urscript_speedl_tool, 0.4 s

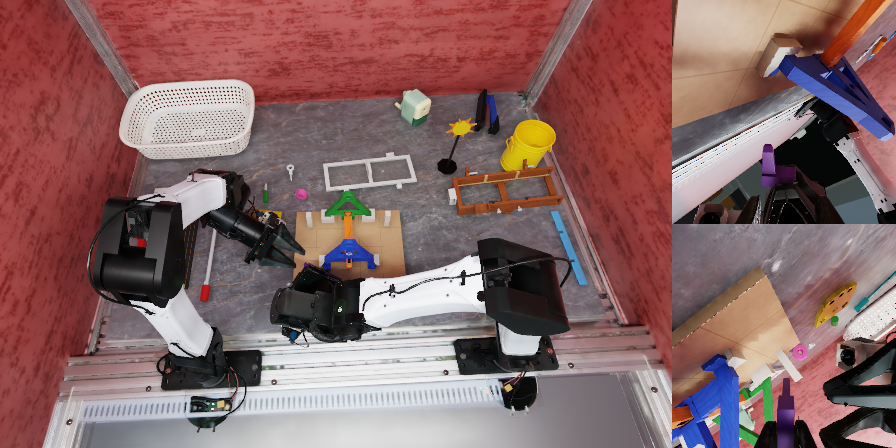R -69 736 302, -27 60 76, -79 -59 18, 8. L -104 727 330, 81 49 -31, 58 -64 50, 31. Camera 831, -2 87 49, 100 2 0

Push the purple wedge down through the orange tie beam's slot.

speedl(in_tool([0.005, -0.027, 0.005, 0.24, 0.11, 0.48]), a=5) # right
rq_move(255) # right
speedl(in_tool([0.030, -0.008, -0.116, 0.14, 0.25, 0.09]), a=5) # left
rq_move(165) # left
